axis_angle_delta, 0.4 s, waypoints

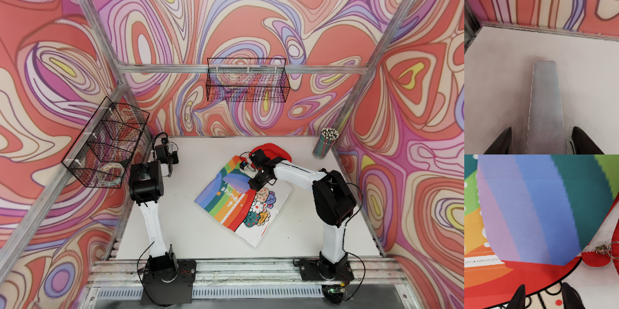R 358 -49 59, 21 22 -95, 74 -68 0, 31. L 585 414 29, 83 14 -53, 16 -99 0, 51. Camera -126 66 878, 64 -1 -77, -1 -100 0

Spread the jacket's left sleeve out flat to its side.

right position: 0.1 0.7 0.6; rotation: 0.70 -0.50 0.51 2.6; gripper: 3.1
left position: -0.3 0.1 -0.5; rotation: -0.10 0.97 0.20 1.1; gripper: 5.2
